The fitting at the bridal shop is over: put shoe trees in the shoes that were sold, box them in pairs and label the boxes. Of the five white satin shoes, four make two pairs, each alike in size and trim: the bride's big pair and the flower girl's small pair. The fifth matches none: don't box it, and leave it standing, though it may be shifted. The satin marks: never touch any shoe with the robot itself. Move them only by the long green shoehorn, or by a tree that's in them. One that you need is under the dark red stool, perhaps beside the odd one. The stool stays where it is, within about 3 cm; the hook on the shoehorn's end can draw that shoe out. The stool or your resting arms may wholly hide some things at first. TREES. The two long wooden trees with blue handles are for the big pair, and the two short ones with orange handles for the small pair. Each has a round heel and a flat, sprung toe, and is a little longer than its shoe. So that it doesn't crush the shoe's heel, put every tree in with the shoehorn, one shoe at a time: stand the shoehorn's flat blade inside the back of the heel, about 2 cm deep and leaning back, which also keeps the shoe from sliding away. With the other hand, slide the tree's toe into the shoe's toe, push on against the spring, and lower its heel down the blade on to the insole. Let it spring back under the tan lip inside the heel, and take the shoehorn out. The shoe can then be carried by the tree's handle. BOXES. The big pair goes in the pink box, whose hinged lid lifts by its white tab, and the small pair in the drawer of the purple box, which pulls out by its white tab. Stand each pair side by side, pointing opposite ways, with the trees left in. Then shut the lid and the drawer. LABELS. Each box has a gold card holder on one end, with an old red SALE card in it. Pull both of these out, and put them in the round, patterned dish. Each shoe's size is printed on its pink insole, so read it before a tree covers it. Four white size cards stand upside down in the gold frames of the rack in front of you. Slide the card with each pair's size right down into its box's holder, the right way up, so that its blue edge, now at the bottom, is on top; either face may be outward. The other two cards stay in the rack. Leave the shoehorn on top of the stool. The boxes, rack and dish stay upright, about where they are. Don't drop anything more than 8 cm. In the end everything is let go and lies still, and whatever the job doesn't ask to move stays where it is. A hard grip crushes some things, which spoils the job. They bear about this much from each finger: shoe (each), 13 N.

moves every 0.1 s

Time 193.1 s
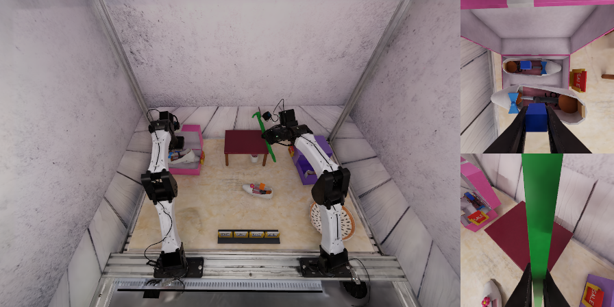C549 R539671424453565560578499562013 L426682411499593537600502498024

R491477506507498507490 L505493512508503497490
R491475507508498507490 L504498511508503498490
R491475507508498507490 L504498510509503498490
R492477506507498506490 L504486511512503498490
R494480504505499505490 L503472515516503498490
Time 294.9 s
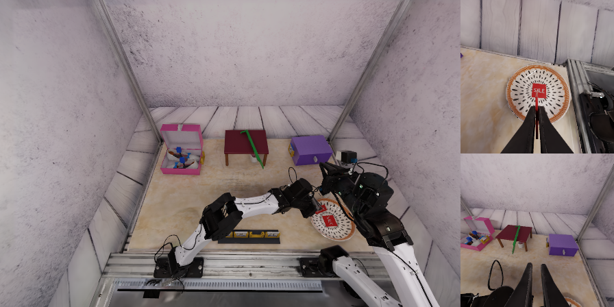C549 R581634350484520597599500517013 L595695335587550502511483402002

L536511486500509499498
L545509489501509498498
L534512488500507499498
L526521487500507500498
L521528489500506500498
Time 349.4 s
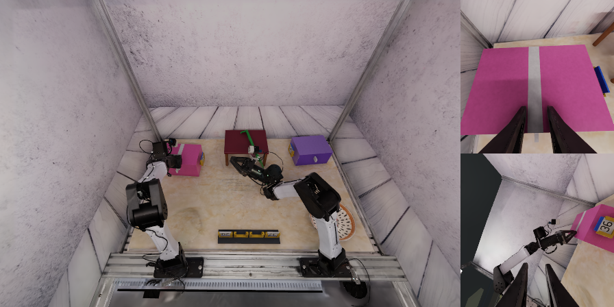C549 R497664380411470534483591537025 L423698406507571570600499491030

L500482489
L500475485
L500468486
L500460492508501501500
L500458502512501502500
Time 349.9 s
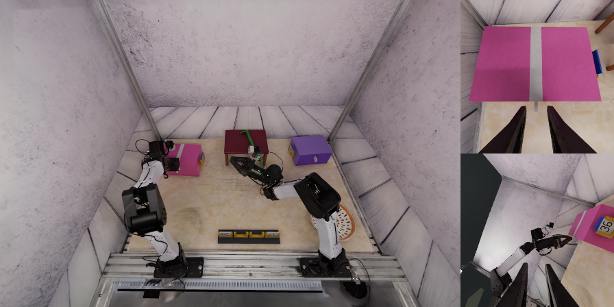C549 R497664380411470534483591537025 L422695396507579561600496494030

L501459509514502502500
L502466514514502502500
L502472516513502502500
L502472518514503502500
L502472519514503502500
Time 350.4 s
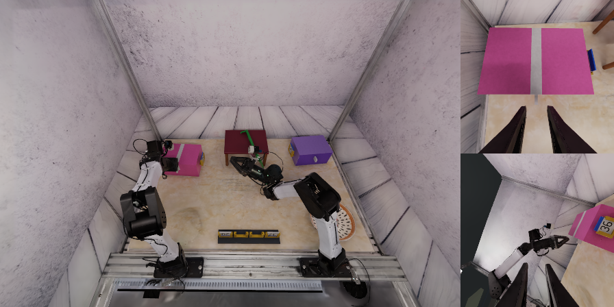C549 R497664380411470534483591537025 L421693394506579561600496494030

L502471519514503502500
L502471519514502502500
L502472519514502502500
L502474519513502502500
L501480517511502501500
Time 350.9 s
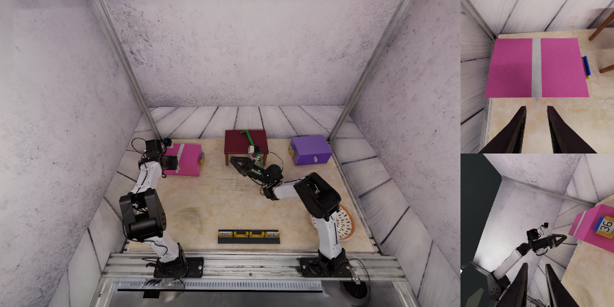C549 R497664380411470534483591537025 L421689395506575566600498493030

L500486514508501501500
L499490510506501501500
L500494507504500501500
L499496504
L499498502
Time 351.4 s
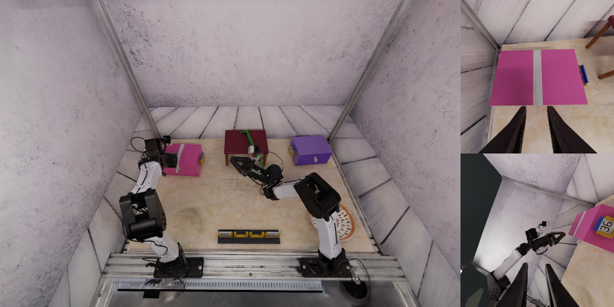C549 R497664380411470534483591537025 L421686399506571570600499492030

hold
hold
hold
hold
L500502499
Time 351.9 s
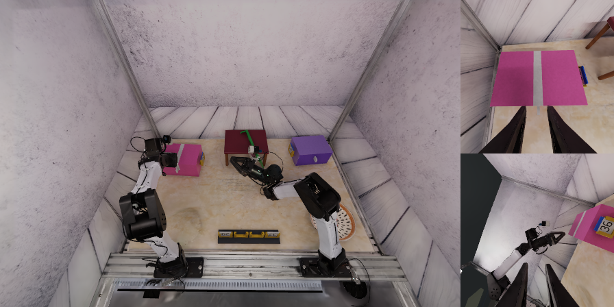C549 R497664380411470534483591537025 L421686399506570571600499492030

L500502499
L500502499
L500502499
hold
L500502499
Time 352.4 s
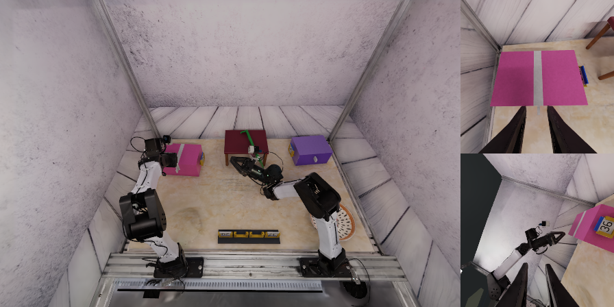C549 R497664380411470534483591537025 L421686399506571571600499493030

hold
L500502499
hold
hold
hold
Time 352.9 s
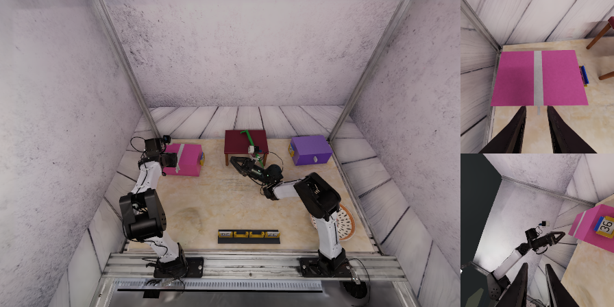C549 R497664380411470534483591537025 L421686399505571571600500493030

done
